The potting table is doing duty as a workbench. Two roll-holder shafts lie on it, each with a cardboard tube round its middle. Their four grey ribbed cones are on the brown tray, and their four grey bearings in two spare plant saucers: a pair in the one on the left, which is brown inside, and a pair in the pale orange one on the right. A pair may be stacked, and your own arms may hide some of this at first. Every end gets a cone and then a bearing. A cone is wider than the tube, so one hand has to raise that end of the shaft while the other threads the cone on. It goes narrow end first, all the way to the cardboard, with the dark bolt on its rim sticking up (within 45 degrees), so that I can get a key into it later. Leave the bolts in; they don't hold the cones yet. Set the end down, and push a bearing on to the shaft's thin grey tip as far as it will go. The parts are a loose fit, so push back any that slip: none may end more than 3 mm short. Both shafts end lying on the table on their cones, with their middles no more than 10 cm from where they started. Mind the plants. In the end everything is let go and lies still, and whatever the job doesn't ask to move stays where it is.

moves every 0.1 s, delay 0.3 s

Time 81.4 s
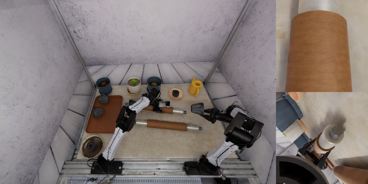C549 R612702369431551551507575434027 L546718388564577500483515403060

L501462509499498486490
L501462509499498486490
L502464508498499487490
L504469504499500489490
L507477499500502492490
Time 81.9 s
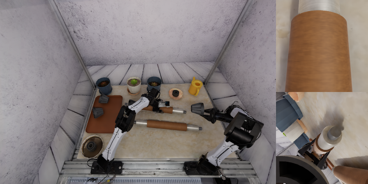C549 R612702369431551551507575434027 L545717389566575502484516403060

L511483494500504494490
L512488492501504496490
L512490492501504497490
L511490492501504497490
L509490494501504497490
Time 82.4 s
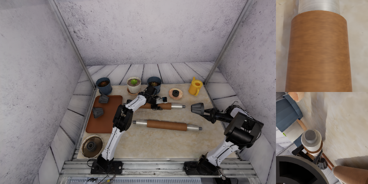C549 R612702369431551551507575434027 L543711393571570504490515402060

L509490494501504497490
L509491495501503497490
L508493497502503498490
L507493497502502498490
L507493498502502498490
L506495499503502498490
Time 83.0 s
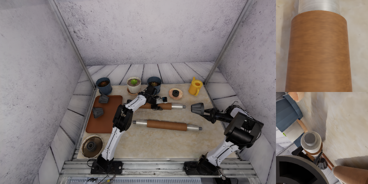C549 R612702369431551551507575434027 L543711392572570502489514402060

L504495501503501499490
L503496503503500499490
L502496504503500499490
L501497505
L500498505
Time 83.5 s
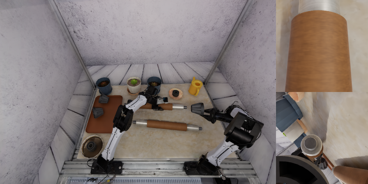C549 R612702369431551551507575434027 L544710391572569500487513402060

L500498505
L500497505
L500498505
L500499504
L499499504
L500499504
L499500503
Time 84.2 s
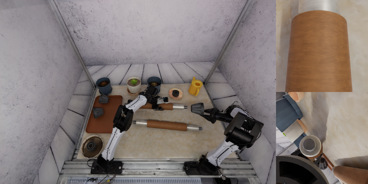C549 R612702369431551551507575434027 L545709391573569500487514402060

L499501503
L499501502
L498501502
L499501502
L499501502
L498502502
L498502501
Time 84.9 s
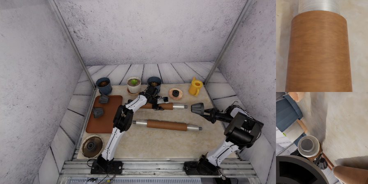C549 R612702369431551551507575434027 L545709391573568501488515402060

L498502501
R502508507 L498502501
R504515515500499501490 L498502501
R506522521500498501490 L498502501
R506524521 L498502501
R505520516 L498502501
R503514512501499502490 L498502501
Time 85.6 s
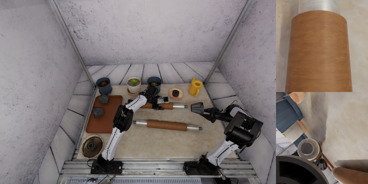C549 R612703372431551551508575435027 L545708391574568501487516402060

R502511511 L498502500
R501510510 L498502500
R500510508 L498502500
R499507507 L498502500
R497505506 L498502500
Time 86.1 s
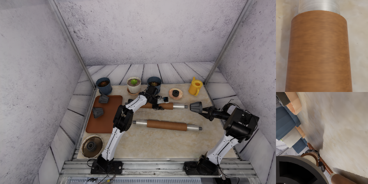C549 R614710378430551549509575435027 L546708391574567501487517402060

R494504505 L498502500
R492504504 L498502500
R493504502 L498502500
R494504499 L498502500
R496504496499501503490 L498502500
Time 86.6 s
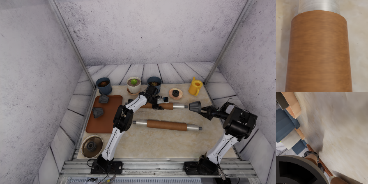C549 R613712380430551549510576435027 L546708391574567501487517402060

R496504496499501503490 L498502500
R496503495499500503490 L498502500
R496503496 L498502500
R497502496 L498502500
R498502497 L499502500
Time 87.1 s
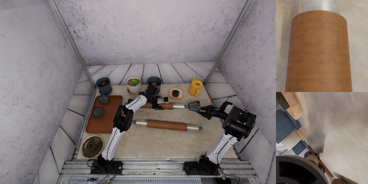C549 R613712382430551550510576436027 L546708391574567501487517402060

R499501498 L499502499
L499502499
L499502500
L498502500
L499502500
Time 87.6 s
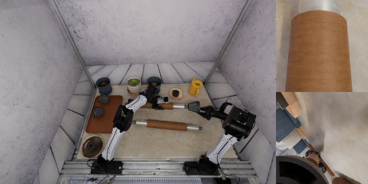C549 R612713381429550549508576435027 L546708391574568502487517402060

L499502499
hold
hold
hold
R496502501
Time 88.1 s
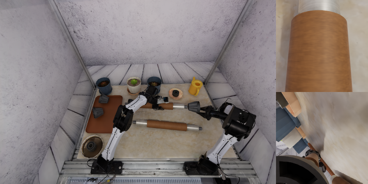C549 R612712381428550549508576435027 L545708391573568502487517402060

R491503502
R488504502
R485502504
R490497506
R493493507503501499490
R496490508504502498490
R495490507504502498490
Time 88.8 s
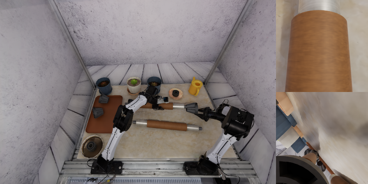C549 R608716379427550547507574433027 L545709391573568502487516402060

R493489507504501497490
R493488508504501497490
R493488508504501496490
R496488507504501496490
R499487507505501496490
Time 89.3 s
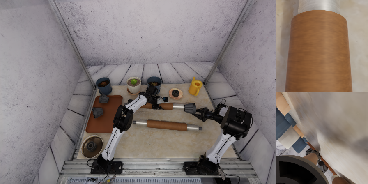C549 R604718380426548547505573432027 L545709391573569501487516402060

R499487507505500496490
R499487506505500496490
R499487506505500496490
R500487506505500496490
R500488505504500496490
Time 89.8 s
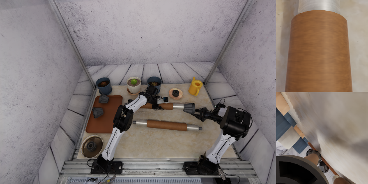C549 R603718380427548548504573432027 L545709391573569502488516402060

R500492504503500497490
R500497502
R503502501
R503503500
R503503500
